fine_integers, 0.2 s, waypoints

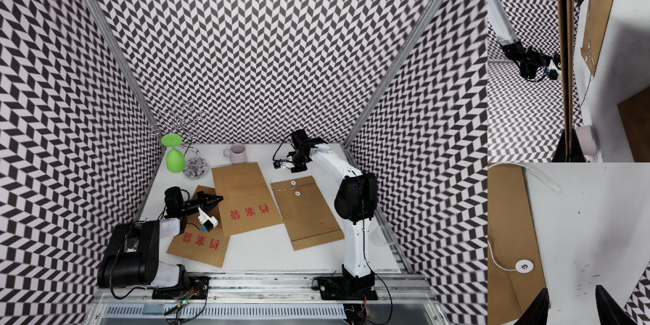R 498 -172 86, 30 7 -95, 93 20 30, 46. L 297 173 131, 37 -92 -11, -9 8 -99, 2. Camera -42 66 798, 63 1 -78, 0 -100 -1
49764,-17196,8644,18423,22797,3614,4577,29654,17265,13125,-4622,21421,-19356,185

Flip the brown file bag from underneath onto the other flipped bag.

44875,-15876,4513,20056,24656,-797,6778,29653,17265,13122,-4632,21426,-19359,0
